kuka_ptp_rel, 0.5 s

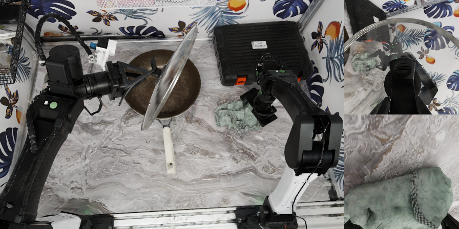R joints -2 115 85 -60 0 60, 371 -320 42, -2 0 -100, -89 -45 1, 93. L joints -14 85 84 -23 54 -57, 357 72 369, 33 -91 -25, -14 -30 94, 31. Camera 13 16 917, 39 -3 -92, -5 -100 1

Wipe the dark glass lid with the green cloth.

R: PTP_REL {A1 -0.03, A2 0.00, A3 -0.85, A4 0.84, A5 0.01, A6 -0.03}
L: GRIP(0.0)
